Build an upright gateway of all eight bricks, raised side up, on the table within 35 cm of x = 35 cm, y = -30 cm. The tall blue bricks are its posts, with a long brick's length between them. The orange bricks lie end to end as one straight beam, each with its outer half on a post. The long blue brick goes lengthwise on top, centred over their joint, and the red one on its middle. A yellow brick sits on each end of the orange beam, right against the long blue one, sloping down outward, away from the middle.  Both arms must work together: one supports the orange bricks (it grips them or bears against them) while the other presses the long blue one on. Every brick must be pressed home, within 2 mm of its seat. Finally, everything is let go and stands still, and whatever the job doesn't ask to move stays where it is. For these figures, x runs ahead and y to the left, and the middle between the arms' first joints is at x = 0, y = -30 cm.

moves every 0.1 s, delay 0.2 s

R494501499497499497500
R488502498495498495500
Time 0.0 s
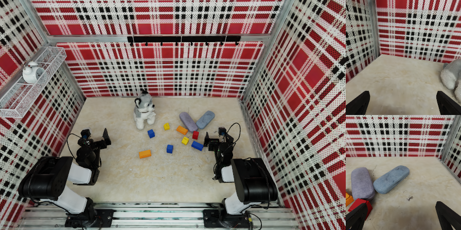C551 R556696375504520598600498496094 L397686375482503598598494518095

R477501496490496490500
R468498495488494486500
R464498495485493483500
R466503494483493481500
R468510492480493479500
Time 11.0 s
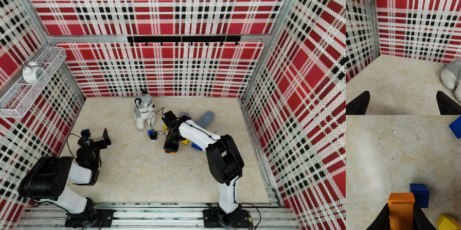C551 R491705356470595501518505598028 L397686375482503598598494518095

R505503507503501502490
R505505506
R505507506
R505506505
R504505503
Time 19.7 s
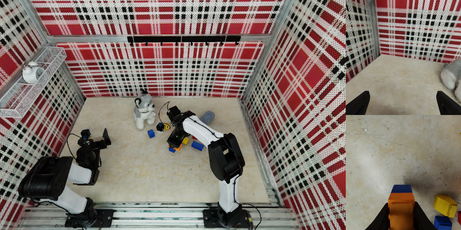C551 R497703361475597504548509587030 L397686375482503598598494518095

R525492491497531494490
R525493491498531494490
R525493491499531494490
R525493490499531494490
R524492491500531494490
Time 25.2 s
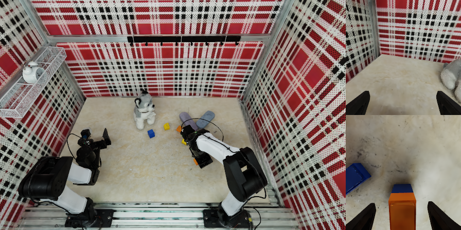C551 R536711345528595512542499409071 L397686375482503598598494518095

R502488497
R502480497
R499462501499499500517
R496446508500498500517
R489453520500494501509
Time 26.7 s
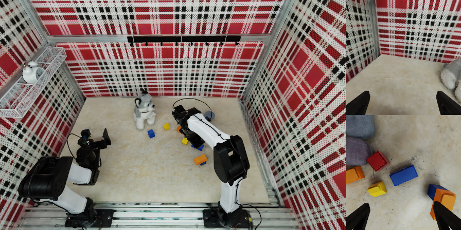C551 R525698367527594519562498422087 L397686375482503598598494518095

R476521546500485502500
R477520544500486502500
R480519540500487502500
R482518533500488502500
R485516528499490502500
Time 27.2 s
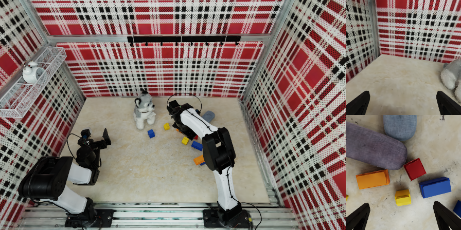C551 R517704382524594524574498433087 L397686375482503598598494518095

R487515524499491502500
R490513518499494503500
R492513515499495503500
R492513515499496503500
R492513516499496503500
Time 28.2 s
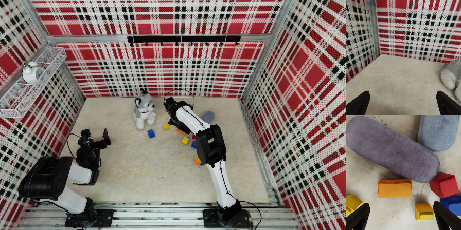C551 R512708393522594528582498443087 L397686375482503598598494518095

R497512506498498503500
R498512505498498502500
R497512505498499502500
R497512505498499502500
R498510505498499502500
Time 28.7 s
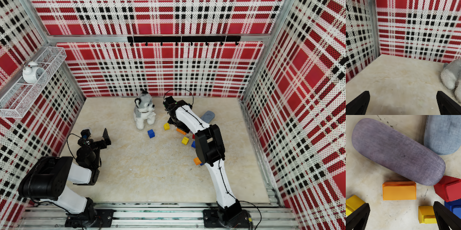C551 R511708395521594528583498444087 L397686375482503598598494518095

R498506504
R498500503
R497497503
R498497503
R499498502
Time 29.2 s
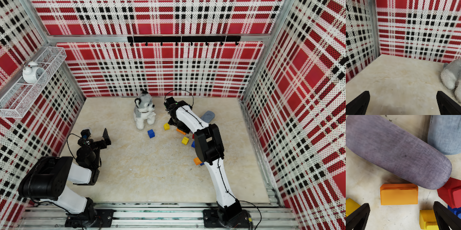C551 R511711395520595525584497445087 L397686375482503598598494518095

hold
hold
hold
R501508499
R501514499501500501500
R501516498
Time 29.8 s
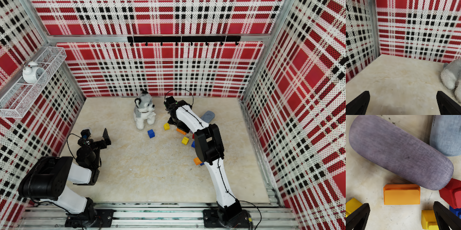C551 R511711396519595527584499445087 L397686375482503598598494518095

R501516497
R499508501
R499507501
R500509499
R501508498
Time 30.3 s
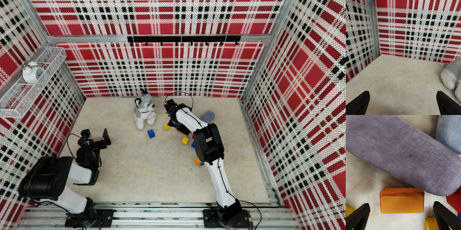C551 R511716396518594527584500445087 L397686375482503598598494518095

R502509497
R502510497
R502510496
R501508496
R501506496
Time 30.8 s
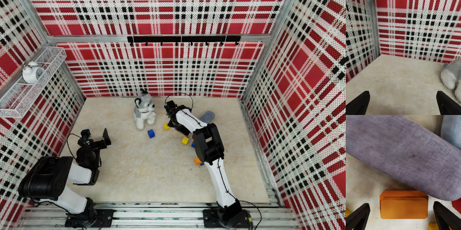C551 R511718396518594528584501445087 L397686375482503598598494518095

R502506496
R502506495
R502506495
R502504495
R501502498
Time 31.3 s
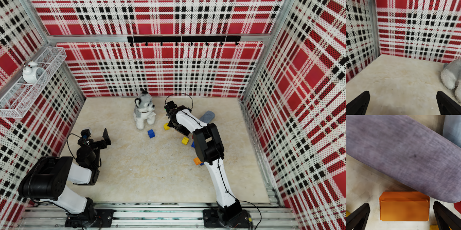C551 R511719396518594529584501445087 L397686375482503598598494518095

R501501499
hold
hold
R500499500500500500460
R500499500500500500460
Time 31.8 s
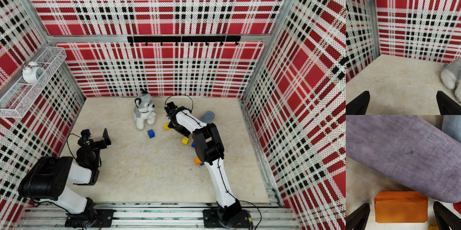C551 R511720395518594527584500445087 L397686375482503598598494518095

R500499500500500500460
R500499500500500500460
R500499500500500500460
R500499500500500500460
R500488500
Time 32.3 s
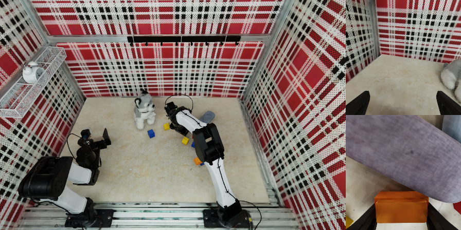C551 R511720395518594527584500445061 L397686375482503598598494518095

R500477500501500500490
R490458497502496501490
R480441494504492502490
R469446488503487502490
R458455481503483502490
R454468476501481501490
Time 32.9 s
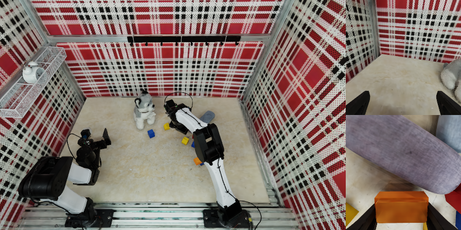C551 R510714395518595527585499448061 L397686375482503598598494518095

R462479469500480501490
R471482465501479501490
R482482469502482501490
R491481470503483502490
R496483470505483504490
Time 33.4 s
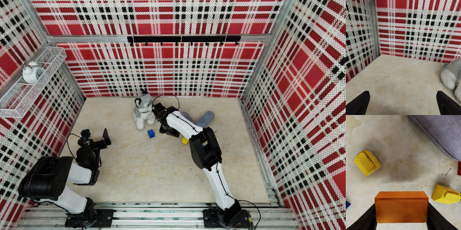C551 R496710383513596527595496470060 L397686375482503598598494518095

R502487464504482503490
R499497470505484504490
R493504482506486505490
R492511490506490505490
R492511495505492505490
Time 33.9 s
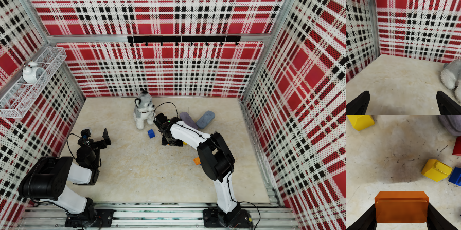C551 R498710367508596527599494490060 L397686375482503598598494518095

R491500500506495505490
R488495504506496506490
R487493506507497506490
R489496505506498505490
R492498503504499504490
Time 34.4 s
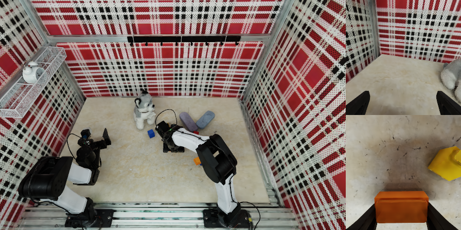C551 R499718363506596528600495497060 L397686375482503598598494518095

R492498503504499504490
R492497503503499503490
R493499502503499503490
R494501502503499503490
R494503501502499502490
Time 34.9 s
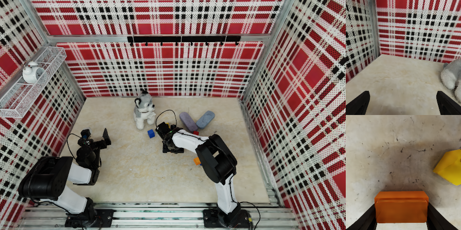C551 R498720364504595530600497498060 L397686375482503598598494518095

R495502500
R496501498
R496501498
R497502498
R497501498
R498501498
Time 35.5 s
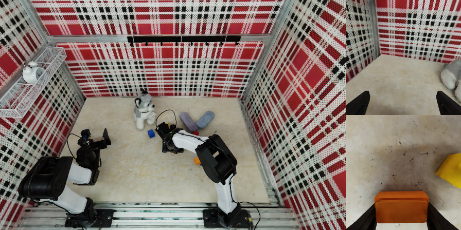C551 R497720365502595532600498498061 L397686375482503598598494518095

R499501498
R499501498
R500501498
R500501498
R500501498
R500501498
R500501498
R501500499499500500533
R501499500499500500533
R501499500499500500528
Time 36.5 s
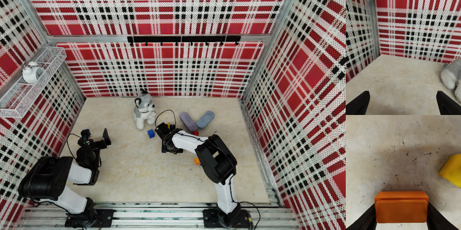C551 R497720365501595533600499498063 L397686375482503598598494518095

R501498502
R500486504
R500474504
R496451508503499501500
R490430513506497503500
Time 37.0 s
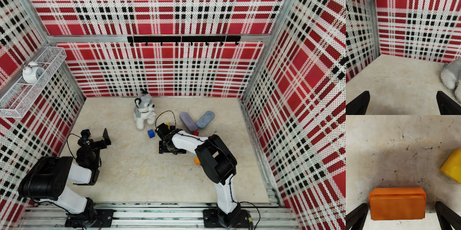C551 R497721363502596529600498499093 L397686375482503598598494518095

R478431521511491506500
R471443525514486507500
R477465520511487505500
R473482523512485505500
R466489530515484507500
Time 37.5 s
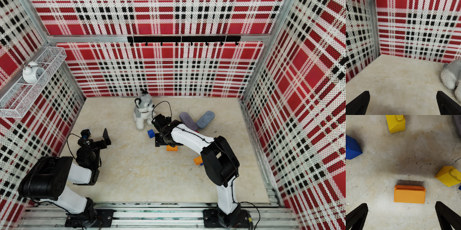C551 R491705367496593535600501508093 L397686375482503598598494518095

R468490529514487507500
R463496531516486507466
R462498532517485507466
R466497530516487507482
R469497528516488506500
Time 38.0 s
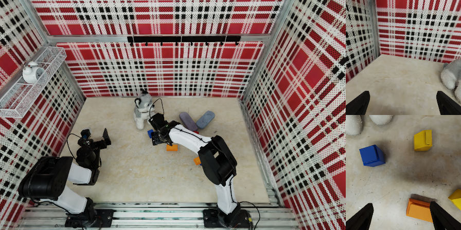C551 R482704373485589544596503526069 L397686375482503598598494518095

R472496526515490505500
R474496524514491505500
R476496522512492505500
R480495520511493504500
R485493517509496504500
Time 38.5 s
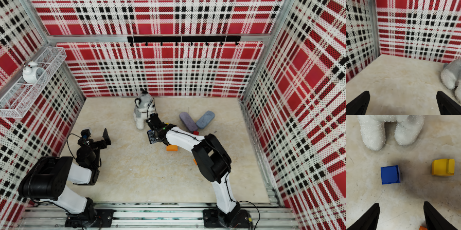C551 R473707380475582552591502540060 L397686375482503598598494518095

R487493515508497504500
R487493515508497504500
R486494515508497504500
R486495515508497504500
R486495514508497504500
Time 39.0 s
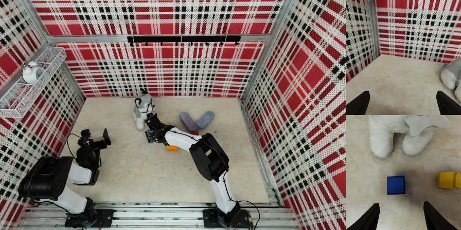C551 R470707383471578555589501546060 L397686375482503598598494518095

R488493513507498504500
R490493512506499504500
R493493510505500503500
R494493510504500503500
R494493509504500503500
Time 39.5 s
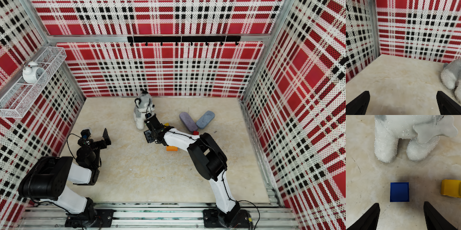C551 R467708385468576557587499549060 L397686375482503598598494518095

R494493509504500503500
R495493509503501503500
R496494507503501502500
R497493506
R498493505
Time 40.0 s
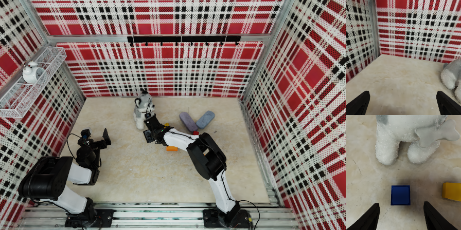C551 R466708386467574558587499550060 L397686375482503598598494518095

R499494504
R501497502
R502500501
R502500500
hold
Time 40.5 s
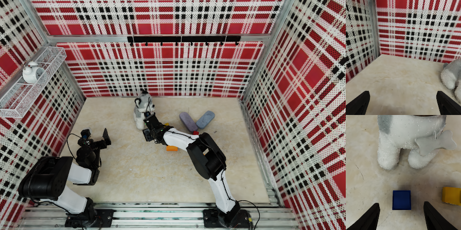C551 R465706387466572560587500549060 L397686375482503598598494518095

hold
hold
R500508499
R500515499499500501500
R499516499
R500521498
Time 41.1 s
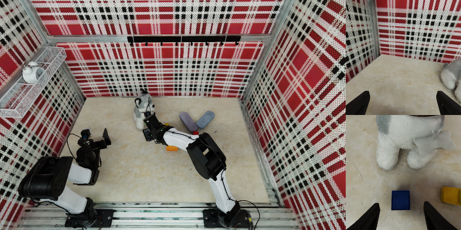C551 R465706387466572561587499549060 L397686375482503598598494518095

R502522496
R502522496
R502521496
R502518496
R503518496
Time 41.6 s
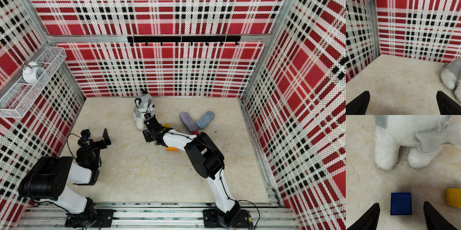C551 R465710388466571561587499549060 L397686375482503598598494518095

R503518496
R502517496
R503516495
R503513495
R503512495
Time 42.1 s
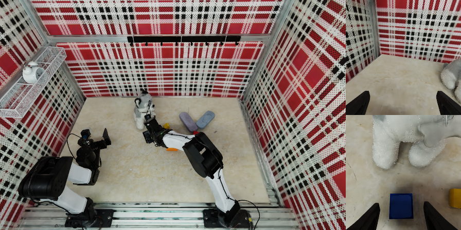C551 R465713388466571561587500549060 L397686375482503598598494518095

R503511495
R503511495
R503510495
R501507497
R500503499
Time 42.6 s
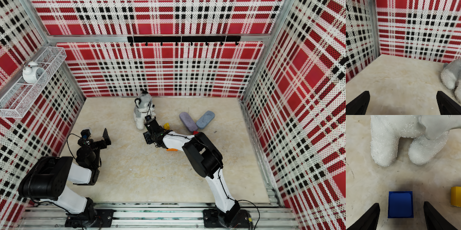C551 R465715387466572561587500549060 L397686375482503598598494518095

hold
hold
hold
hold
hold
